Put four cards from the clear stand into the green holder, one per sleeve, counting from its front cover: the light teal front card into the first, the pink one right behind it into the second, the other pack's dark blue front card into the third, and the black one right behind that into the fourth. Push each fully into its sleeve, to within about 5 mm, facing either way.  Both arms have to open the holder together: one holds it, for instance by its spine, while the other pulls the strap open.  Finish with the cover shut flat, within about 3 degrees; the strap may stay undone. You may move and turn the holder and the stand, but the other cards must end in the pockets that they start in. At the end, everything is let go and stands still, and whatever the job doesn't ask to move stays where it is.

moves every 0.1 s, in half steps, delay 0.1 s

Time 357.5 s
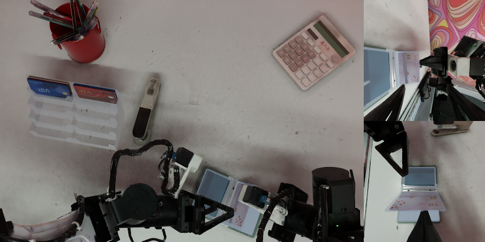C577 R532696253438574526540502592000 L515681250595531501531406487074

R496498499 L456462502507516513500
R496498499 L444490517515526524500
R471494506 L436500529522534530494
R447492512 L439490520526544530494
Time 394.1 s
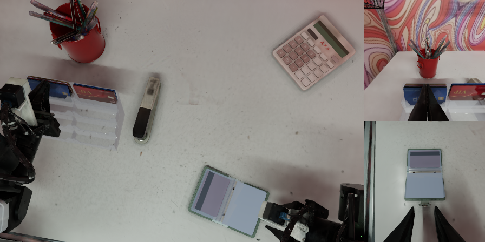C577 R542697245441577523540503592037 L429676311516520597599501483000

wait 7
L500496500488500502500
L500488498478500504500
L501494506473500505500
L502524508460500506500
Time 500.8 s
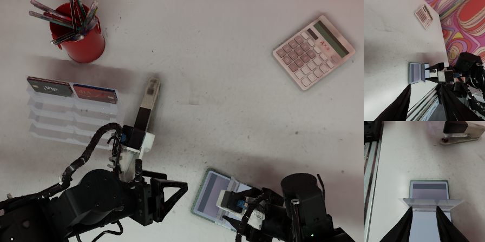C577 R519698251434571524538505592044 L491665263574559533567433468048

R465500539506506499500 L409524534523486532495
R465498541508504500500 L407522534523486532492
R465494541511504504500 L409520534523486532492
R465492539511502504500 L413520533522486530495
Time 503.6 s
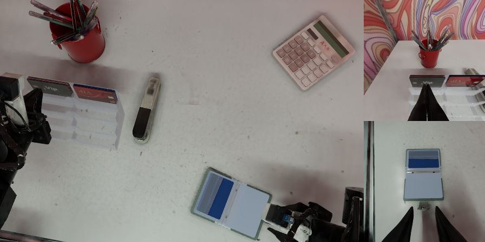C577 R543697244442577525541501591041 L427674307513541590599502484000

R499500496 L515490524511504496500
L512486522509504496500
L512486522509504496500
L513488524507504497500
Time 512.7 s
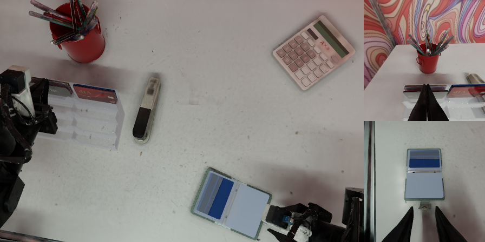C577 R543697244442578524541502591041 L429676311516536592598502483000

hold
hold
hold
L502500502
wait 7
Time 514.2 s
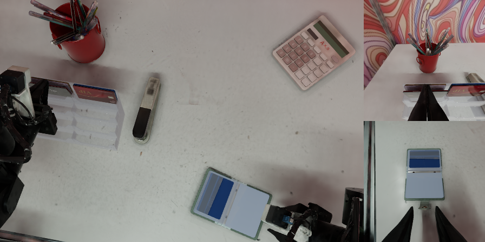C577 R543697244442578524541502591041 L429676311516537592598502482000

L498498500
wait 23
L502496500
hold
hold
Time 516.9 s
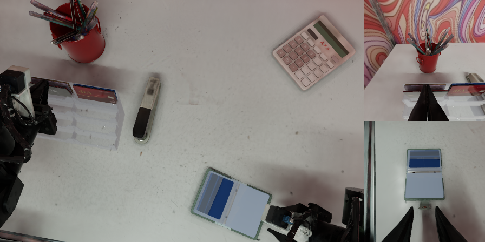C577 R543697244442578524541502591041 L429676311516537591598502482000

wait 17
L500496502
L500496502
L498496502
L498496502
L500496502
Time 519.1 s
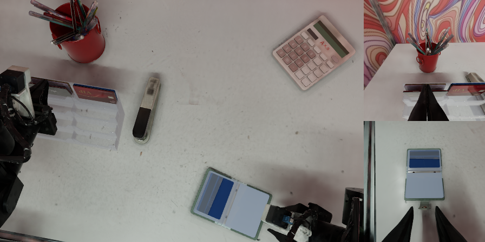C577 R543697244442578524541502591041 L429676311516538591598502482000

L500496502
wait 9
L501498504
L501498506
L502498508
L502500510
L502498508
L500498508
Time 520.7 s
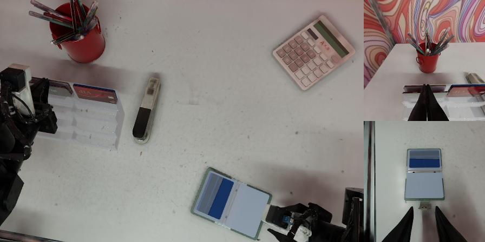C577 R543697244442578524541502591041 L429676312516538591598501482000

L499496504
L499496504
L501496504
L501496504
L501496504
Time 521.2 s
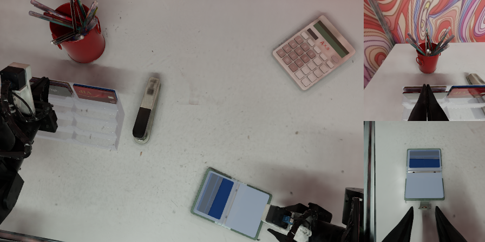C577 R543697244442578524541502591041 L429676312516538591598501482000

L498496502
hold
hold
hold
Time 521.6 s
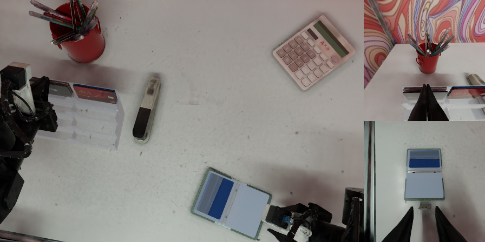C577 R543697244442578524541502591041 L429675312516538591598502482000

hold
hold
hold
hold
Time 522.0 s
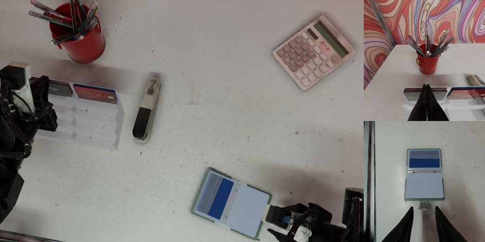C577 R543697244442578524541502591041 L429675313516537591598502482000

hold
L500504500
L500504500
L500504500
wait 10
L500504498
L500506498
L500506498
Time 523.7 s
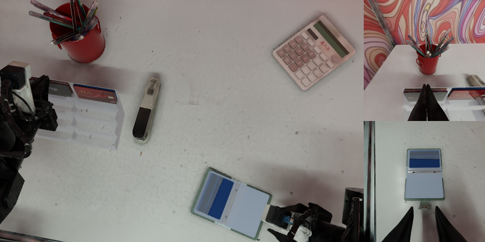C577 R543697244442578524541502591041 L429675313516537592598502482000

L500506498
L500504498
L499504496
L500504498
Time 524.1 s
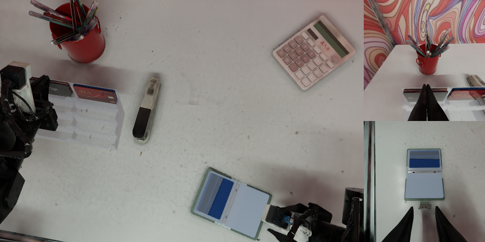C577 R543697244442578524541502591041 L429675313516537592598502482000

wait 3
L500502500
L500504498
L500504498
L500504498
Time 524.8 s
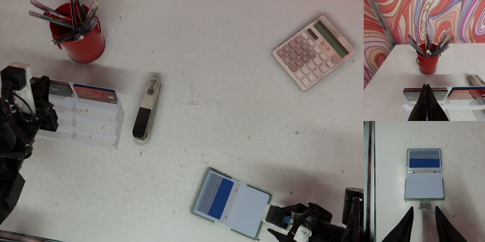C577 R543697244442578524541502591041 L429676313516537592598502482000

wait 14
L499502496
L498502492
L498502488
L499502486
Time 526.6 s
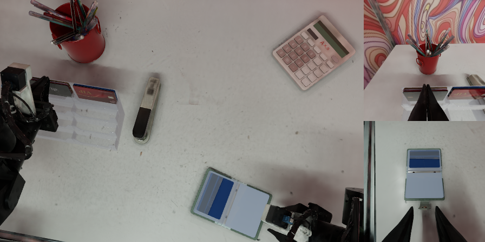C577 R543697244442578524541502591041 L429676312516536592598502482000

L500502488
L498502492
L499502494
L499502494
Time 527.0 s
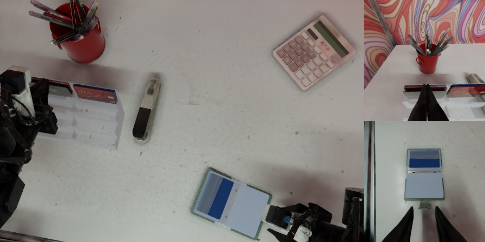C577 R543697244442578524541502591041 L429676311516536592598502482000

L499502496
L499502496
hold
hold
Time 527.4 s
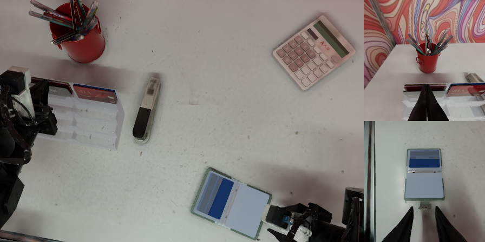C577 R543697244442578524541502591041 L429676311516536592598502482000

hold
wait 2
L500502498
L499502494
L498502490
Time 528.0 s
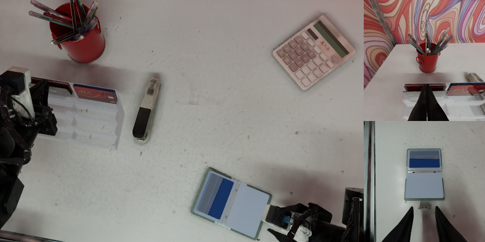C577 R543697244442578524541502591041 L429676311516537592598502482000

L498502488
L498504492
L499504496
hold
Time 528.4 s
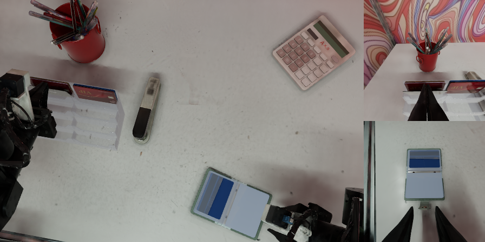C577 R543697244442578524541502591041 L429676309516537591598502482000

hold
hold
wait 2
L499502496
L499502496
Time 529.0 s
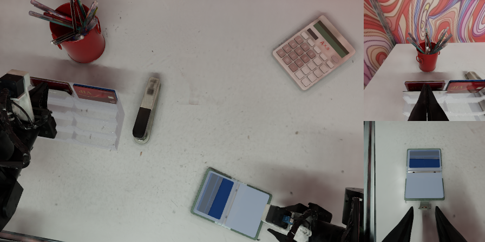C577 R543697244442578524541502591041 L429676309516537592598502482000

L499502496
hold
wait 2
L500490498
L500478498
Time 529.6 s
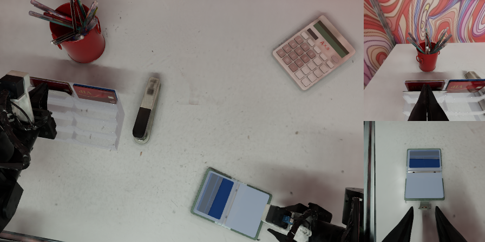C577 R543697244442578524541502591041 L429676309516537592598502482000

L499472496498502502500
L498462500497506507500
L499458504495516515500
L499452506494526522500
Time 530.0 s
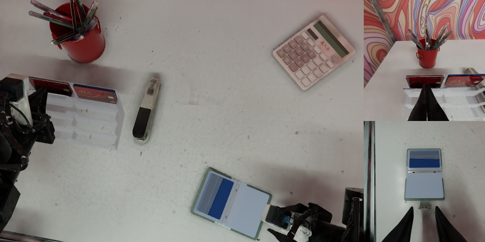C577 R543697244442578524541502591041 L428676306516543589598503481000

L505452503493536528500
L510458498492542530500
L515462495490548532500
L515464493490548532500
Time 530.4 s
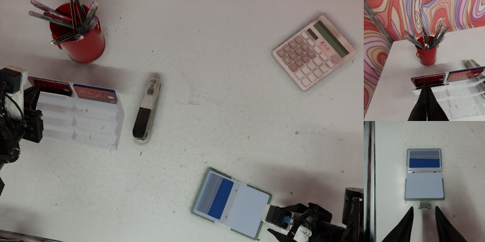C577 R543697244442578524541502591041 L426673306520551583594512469000

L515464493490550534500
L515470491488550533500
L512474489486548533500
L510474490486548533500
